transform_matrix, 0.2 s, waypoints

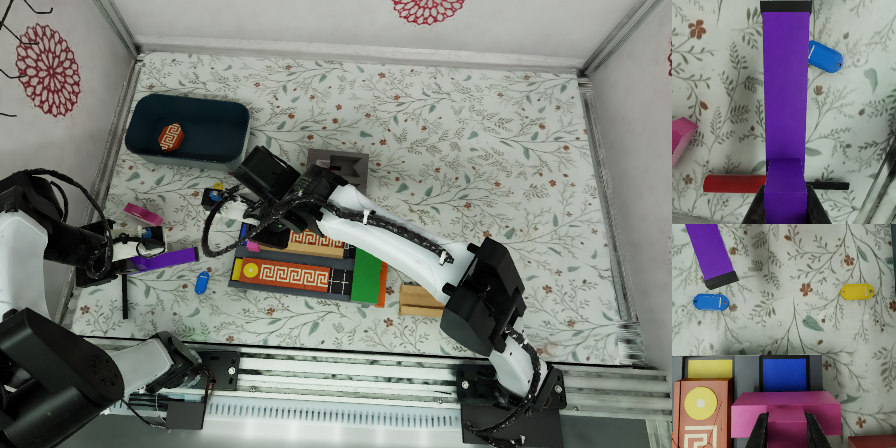R 255 184 119, 4 50 -87, 100 -7 1, 22. L 177 408 103, 5 -20 -98, -96 -27 1, 20. Camera 25 37 800, 34 0 -94, 5 -100 2
right matrix: 0.056 0.997 0.043 0.255 0.864 -0.070 0.499 0.184 0.501 0.009 -0.865 0.119; gripper: 0.022
left matrix: 0.269 -0.962 0.050 0.177 -0.941 -0.274 -0.200 0.408 0.206 0.007 -0.978 0.103; gripper: 0.020

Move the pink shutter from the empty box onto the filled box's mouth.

right matrix: 0.051 0.998 0.041 0.255 0.862 -0.065 0.503 0.185 0.505 0.010 -0.863 0.109; gripper: 0.005
left matrix: 0.271 -0.961 0.051 0.177 -0.941 -0.275 -0.199 0.408 0.205 0.006 -0.979 0.102; gripper: 0.004
